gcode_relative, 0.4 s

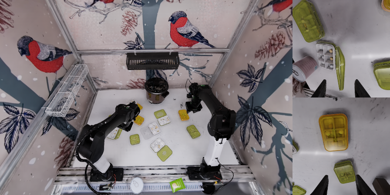R 379 -283 124, -2 -1 -100, 6 -100 1, 42. L 270 226 102, 12 35 -93, -27 -89 -37, 41. Camera -118 50 887, 65 0 -76, -1 -100 -1

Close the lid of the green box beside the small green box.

T1 G91 G1 X0.0 Y0.0 Z0.0 A0.0 B0.0 C0.0 S41.5
T2 G91 G1 X-0.2 Y-0.2 Z-0.4 A-0.4 B0.2 C-0.1 S41.6
